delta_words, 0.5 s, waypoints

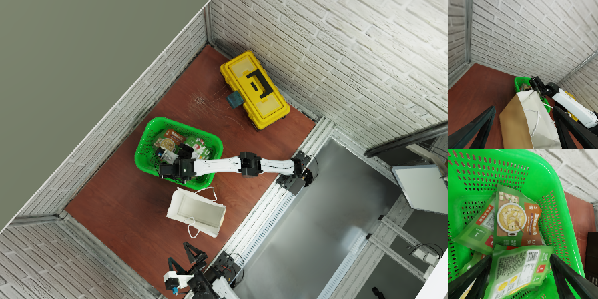R -214 1340 221, -27 77 57, 51 -39 77, 87. L -156 1051 -174, -60 21 77, 63 -47 62, 88. Camera 1443, 0 98 17, 100 0 0

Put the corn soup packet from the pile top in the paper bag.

R right 8 up 24 away 13 tipaway 1 cw 1 open 1 L right 0
